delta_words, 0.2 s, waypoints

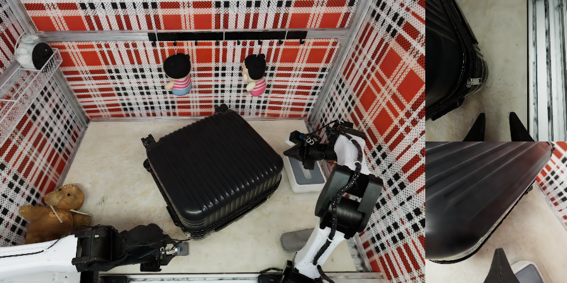R 265 694 516, -72 58 39, 33 -22 92, 0. L -125 746 206, 51 82 26, 4 28 -96, 27. Camera 885, 0 77 64, 100 1 0

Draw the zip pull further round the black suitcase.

R right 30 down 8 near 34 tipnear 2 cw 7 tipright 5 L right 1 down 17 away 4 tipaway 5 ccw 11 tipright 2 open 1
